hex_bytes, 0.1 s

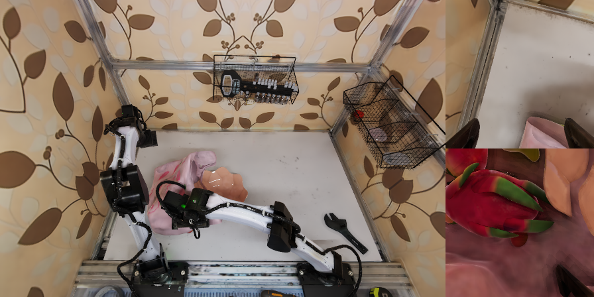R -121 815 297, -22 97 14, 97 20 14, 85. L -345 729 618, -11 89 44, 97 0 25, 86. Camera 917, 1 77 63, 100 -1 0

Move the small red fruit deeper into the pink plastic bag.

8008008007F67F97F8165800800800800800800126
